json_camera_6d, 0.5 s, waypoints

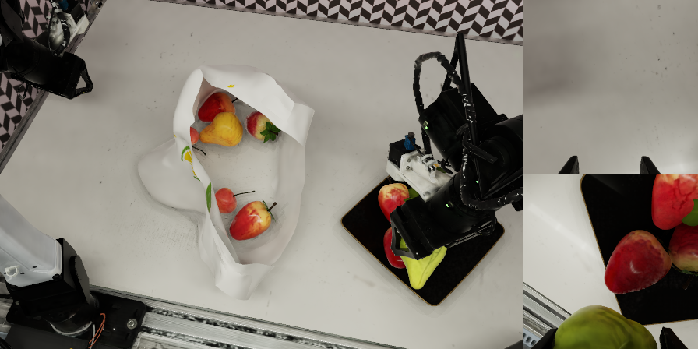R 215 88 613, -15 49 86, 90 -28 32, 64. L -320 -158 775, 19 9 98, 93 31 -21, 39. Camera 690, -1 -54 -84
{"right": {"position": [0.215, 0.088, 0.613], "rotation": [-0.400, -0.823, 0.404, 0.904, -0.280, 0.324], "gripper": 0.064}, "left": {"position": [-0.320, -0.158, 0.775], "rotation": [0.320, -0.947, 0.022, 0.929, 0.309, -0.206], "gripper": 0.039}}

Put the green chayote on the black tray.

{"right": {"position": [0.241, 0.105, 0.617], "rotation": [-0.454, -0.807, 0.377, 0.875, -0.323, 0.361], "gripper": 0.058}, "left": {"position": [-0.320, -0.158, 0.776], "rotation": [0.319, -0.948, 0.018, 0.928, 0.308, -0.208], "gripper": 0.040}}
